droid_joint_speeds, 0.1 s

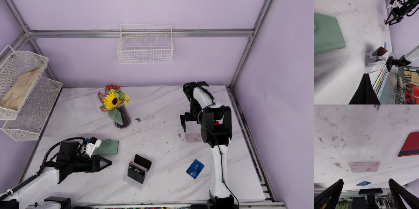R joints 5 137 119 -90 1 6, 384 -267 55, -33 -4 -94, -1 -100 5, 95. L joints -5 63 19 -15 49 -16, 198 150 80, 25 -79 -55, -21 -60 77, 0. Camera -115 -65 882, 63 -1 -78, -2 -100 0

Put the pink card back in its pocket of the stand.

[0.00, 0.00, -0.12, 0.14, 0.00, 0.00, 0.00, 0.00, 0.00, 0.00, 0.00, 0.00, 0.00, 1.00]
